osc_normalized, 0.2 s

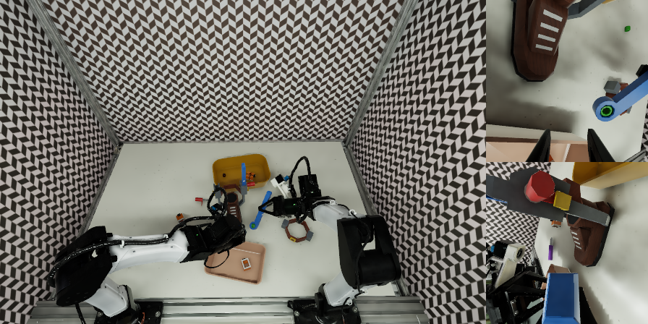R 304 -123 117, 16 89 -42, 30 -45 -84, 12. L 224 -38 86, 48 -45 -76, 17 -80 58, 35. Camera -114 -56 892, 63 0 -77, -1 -100 -1

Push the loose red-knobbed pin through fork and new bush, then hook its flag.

[0.002, -0.002, 0.001, -0.007, 0.005, -0.001, 1.00, -0.013, 0.143, 0.030, 0.019, -0.127, -0.200, 0.24]
